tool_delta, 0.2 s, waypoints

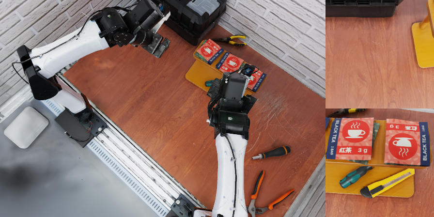R 233 707 277, 37 71 60, 86 -2 -51, 88. L -26 691 469, 38 81 45, 76 1 -65, 88. Camera 957, 0 96 29, 100 0 0

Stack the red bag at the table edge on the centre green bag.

R479505487503496496501 L500500500500500500501
